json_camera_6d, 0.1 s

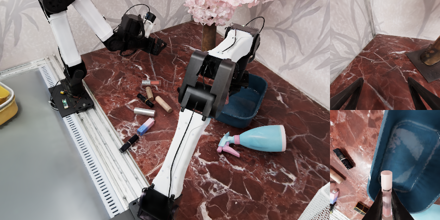R 208 -58 955, -4 56 83, 98 17 -6, 17. L -41 -292 1187, 58 -23 78, 77 48 -43, 93. Camera 738, 0 -70 -72
{"right": {"position": [0.208, -0.058, 0.955], "rotation": [0.171, -0.810, 0.561, 0.984, 0.166, -0.060], "gripper": 0.017}, "left": {"position": [-0.041, -0.292, 1.187], "rotation": [0.275, -0.848, -0.453, 0.767, 0.478, -0.429], "gripper": 0.093}}

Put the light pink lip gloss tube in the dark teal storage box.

{"right": {"position": [0.215, -0.042, 0.977], "rotation": [0.337, -0.777, 0.532, 0.940, 0.310, -0.142], "gripper": 0.000}, "left": {"position": [-0.041, -0.292, 1.187], "rotation": [0.275, -0.848, -0.453, 0.767, 0.478, -0.429], "gripper": 0.093}}
